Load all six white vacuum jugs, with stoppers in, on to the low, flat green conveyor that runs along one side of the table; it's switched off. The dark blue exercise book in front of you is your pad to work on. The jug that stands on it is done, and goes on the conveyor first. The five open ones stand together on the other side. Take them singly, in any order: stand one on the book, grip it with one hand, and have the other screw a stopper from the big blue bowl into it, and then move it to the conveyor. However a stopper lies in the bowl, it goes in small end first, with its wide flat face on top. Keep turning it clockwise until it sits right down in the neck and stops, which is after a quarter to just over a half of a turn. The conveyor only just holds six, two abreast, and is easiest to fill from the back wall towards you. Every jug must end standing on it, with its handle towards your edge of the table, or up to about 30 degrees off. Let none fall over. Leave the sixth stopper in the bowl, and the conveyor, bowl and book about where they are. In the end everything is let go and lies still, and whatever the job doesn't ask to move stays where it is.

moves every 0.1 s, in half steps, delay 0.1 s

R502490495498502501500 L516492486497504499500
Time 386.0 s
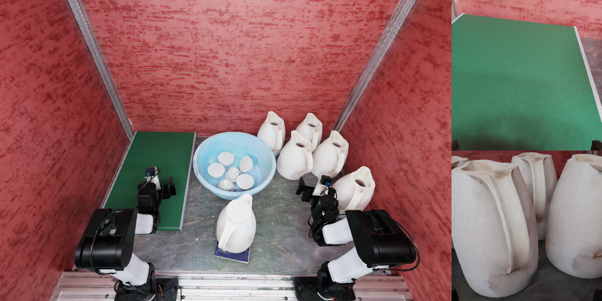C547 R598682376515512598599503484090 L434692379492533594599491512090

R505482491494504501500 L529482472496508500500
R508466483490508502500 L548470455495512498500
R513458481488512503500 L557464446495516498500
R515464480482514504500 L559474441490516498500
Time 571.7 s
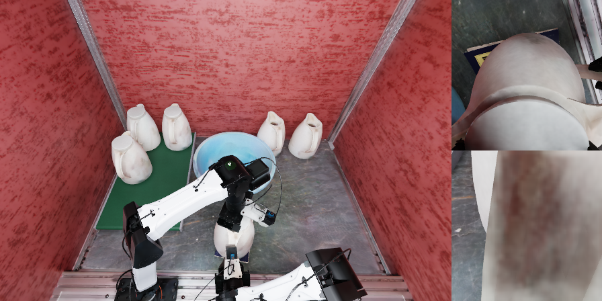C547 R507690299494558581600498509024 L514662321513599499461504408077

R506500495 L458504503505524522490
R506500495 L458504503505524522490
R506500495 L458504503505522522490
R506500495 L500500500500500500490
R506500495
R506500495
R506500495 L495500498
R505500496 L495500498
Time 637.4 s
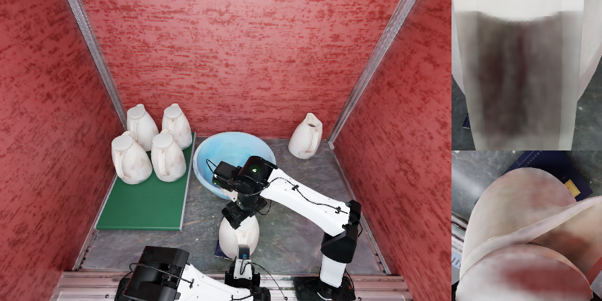C547 R517663322499600498580502560076 L517689299503555583600499497023

R495498504
R495498504
R495498504501518502490
R495498504501540502490
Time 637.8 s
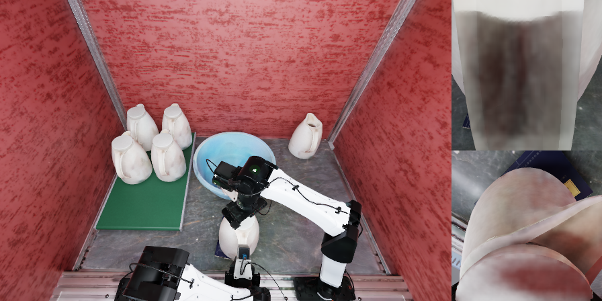C547 R517663322499600498581502559076 L517689299503555583600499497023

R495498504499560503490
R494498505500574504490
R494498507500568504490
R492498508500558504490
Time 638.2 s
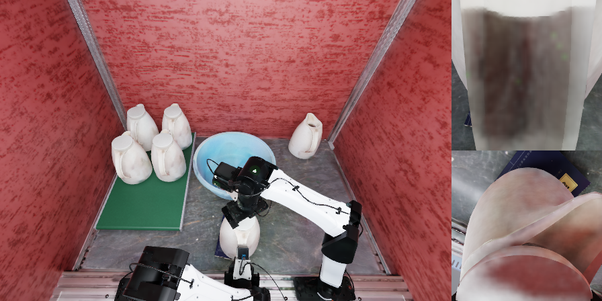C547 R517663322499600499589501546077 L517689299502556583600499498024

R491498509500546504490 L503498503
R490498507500536504490 L503498503
R490500507500528504490 L504498505
R490500507500522504490 L502498505
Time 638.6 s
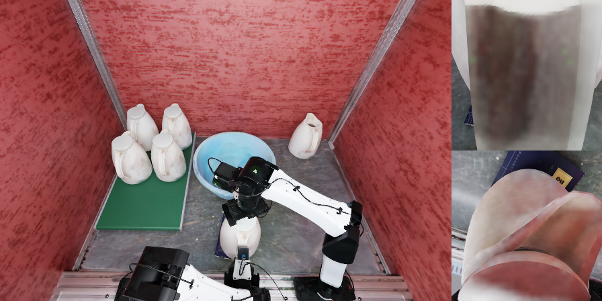C547 R518663322499600500594501534077 L517689299502556583600498498024

R489500505500516504490 L502498505
R489500505500510504490 L502498504
R489500505 L503498503
R491500504 L503498503
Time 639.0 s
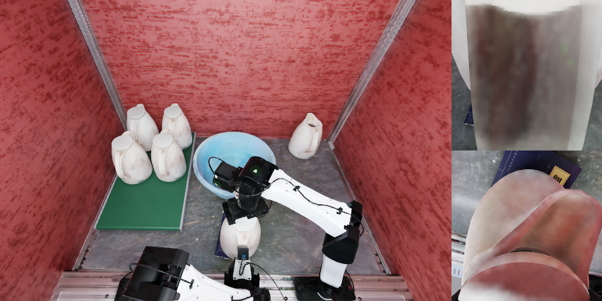C547 R518663322499600500596501529076 L517689299502556583600498498024

R490500502 L502498504
R490500502 L502498504
R490500502 L502498504
R490498502500514504490 L502498504
R490500502500526504490 L502498504
R490500502498536505490 L502498504
R490500502498544505490 L502498504
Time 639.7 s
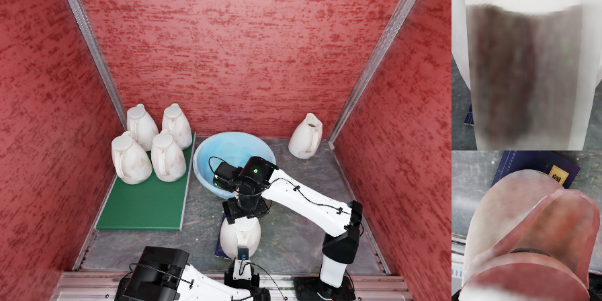C547 R518663322499600500597501524077 L517689299502556583600498498024

R490500502498538505490 L502498504
R489500500498526505490 L502498504
R489500500499514503490 L502498504
R488500499 L502498504
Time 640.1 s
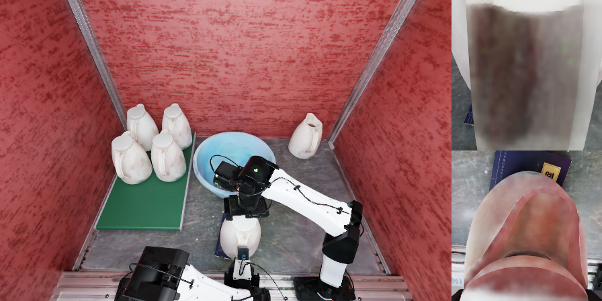C547 R518663323498600500600502506076 L517689299502556583600498498024

R488500499 L502498504
R490502498499492503490 L503498503
R490502498499492503490 L503498503
R490502498499492503490 L503498503
R490502498499492503490 L503498503
R490502498499492503490 L503498503
R489502496499492503490 L503498503
R490502498499492503490 L503498503
R490502498499492503490 L503498503
R495500498499500503490 L503498503
R500500500500508500490 L503498503
R499500498500508500514 L503498503
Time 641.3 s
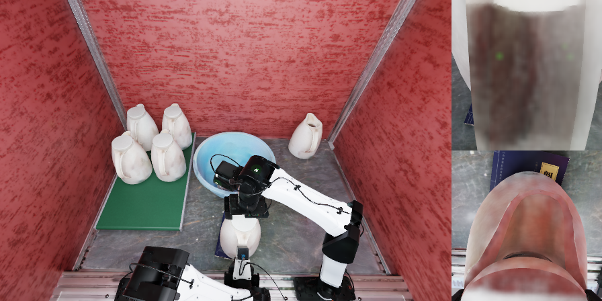C547 R518663323498600501600502503076 L517689299502556583600498498023

R499500498500506500514 L503498503
R499500498500500500512 L502498504
R511504504505486491500
R514504507507478490500
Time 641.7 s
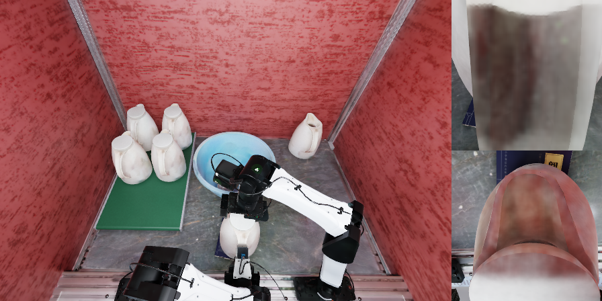C547 R516662322493600498599507488089 L517689299502556583600497500023

R515506509509474490500
R515492509514474496500 L500496496502504504540
R513480510516476502500 L500494491502504504540
R515450509522478514500 L498494490502502504536
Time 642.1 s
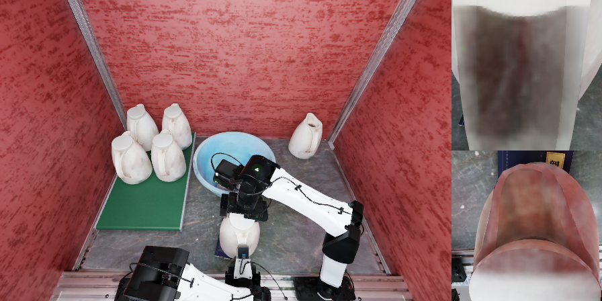C547 R514661323490600499599510490089 L519689299505555583600494498060

R521428508526480519500 L488496492500500509507
R523440507524482514500 L482500495500500509500
R542460531522484501500 L480490480498500510500
R558484557520486491500 L479482463498500510500
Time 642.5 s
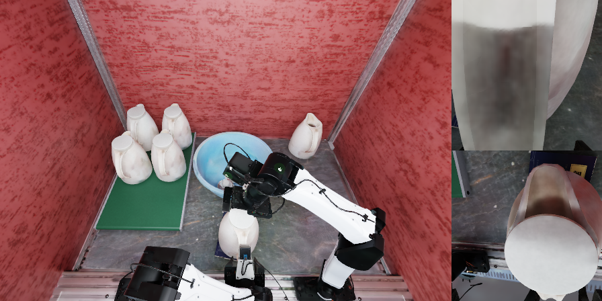C547 R514649322473596508596528494089 L520688299506555584600493497067

R555502554517486484500 L478482466499500512500
R567508562516486482500 L469492455495502513500
R574512559517484479500 L458504451493506514500
R586514565518486477500 L456508441493508514500
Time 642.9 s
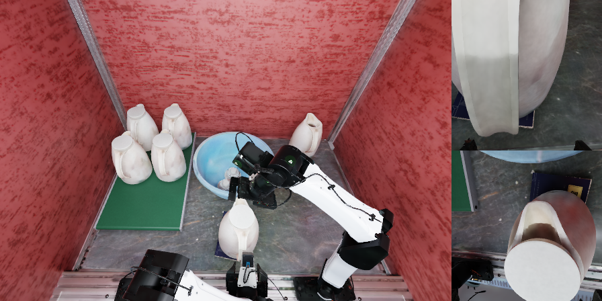C547 R518648332471595514595530493089 L521685292511554583599493492067

R594520570516488473500 L448526433490514513500
R594526568516486471500 L437542436490516511500
R593528566515484469500 L433552442490516511500
R596530564515484469500 L435544448485516505500
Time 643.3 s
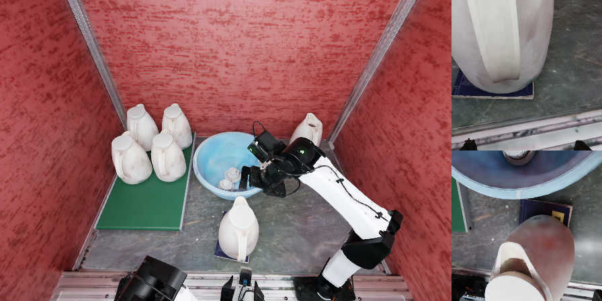C547 R528648343473595519595528492089 L517691281520555581598497478067

R597528562515484469500 L439534452480516500500
R598528559513486470500 L438532460480516500500
R598526559513486470500 L453504477479510503500
R598526557512486468500 L465480496480504504500
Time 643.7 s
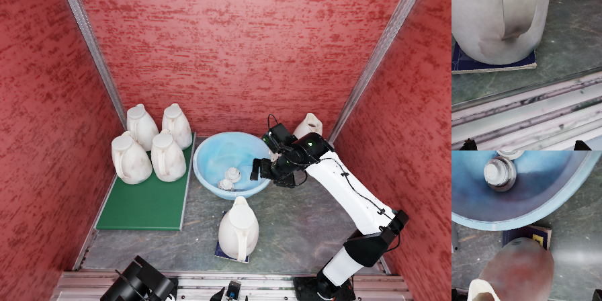C547 R539650353476594524596526491089 L512695274531559575594492467067

R596528554510484469500 L474460510481500506500
R597530555510484469500 L473446527484496507500
R597532555510486469500 L475440537485494511500
R592534555508486468500 L478434540486494513500
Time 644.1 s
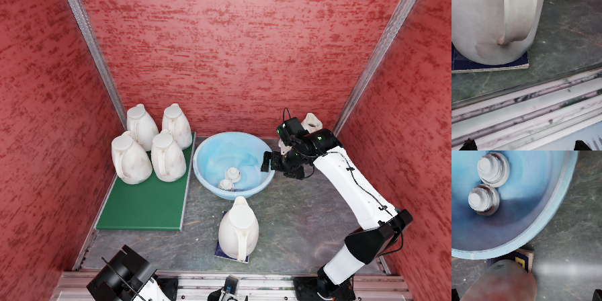C547 R550651364480593531597524491089 L513687277534562570594484469067

R589534557508486468500 L481430541483494512500
R589536561508486468500 L479432542483496512500
R587544562504488470500 L477436543482496513500
R588550564503488468500 L484444542482498513500
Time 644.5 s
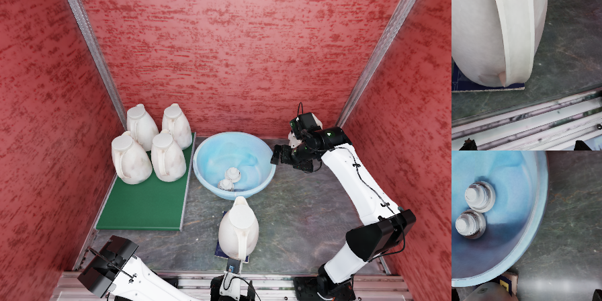C547 R560651373483591539597522492089 L515674285533565568594480474067

R588552564501488469500 L488452542479500512500
R584550561502488471500 L491460539476502511500
R585550563502488471500 L488474527478504510500
R585548563503488472500 L487482515480506509500
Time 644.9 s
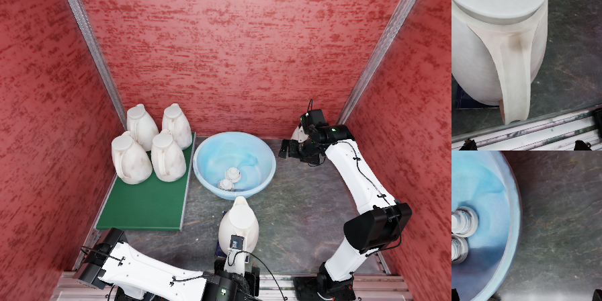C547 R570654384487589544598519491089 L517666294530570565595479479067

R581548560501488473500 L483492505483506510500
R582546562501488473500 L483496497484506507500
R580542563504490474500 L483498490487504506500
R580536561505490476500 L481500487486504504500
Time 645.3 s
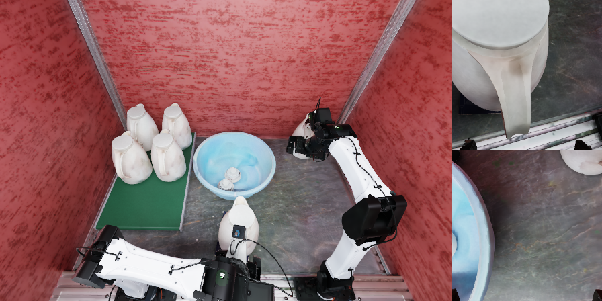C547 R580658394492587548598515490089 L517665296529572563596481477067

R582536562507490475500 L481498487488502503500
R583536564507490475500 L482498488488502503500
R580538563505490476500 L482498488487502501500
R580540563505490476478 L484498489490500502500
